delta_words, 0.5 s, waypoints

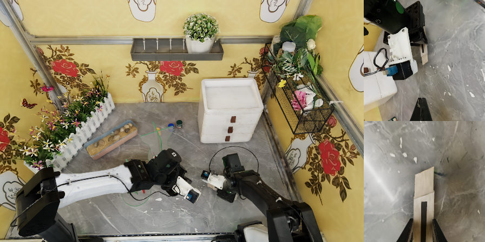R 176 869 351, -13 96 24, 43 -16 89, 25. L 29 752 337, 65 73 21, -47 61 -63, 0. Camera 894, 0 76 64, 100 -1 0

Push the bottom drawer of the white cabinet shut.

R right 4 down 5 near 15 tipnear 3 cw 1 tipright 1 close 25 L up 8 near 2 tipaway 2 cw 1
